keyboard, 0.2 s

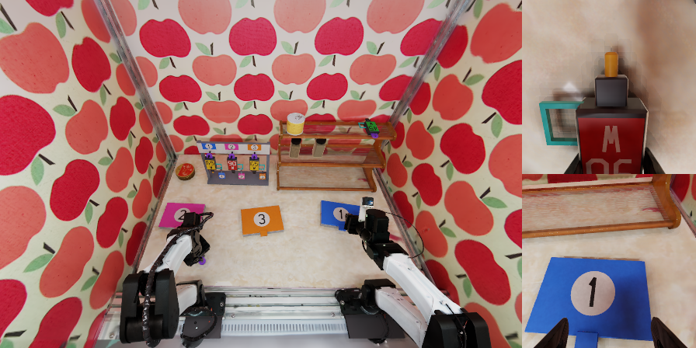R 386 778 422, 10 58 81, 99 0 -12, 70. L -259 873 302, -11 99 12, 69 -1 72, 44. Camera 889, 0 77 64, 100 0 0

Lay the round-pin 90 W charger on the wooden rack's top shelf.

L> x44
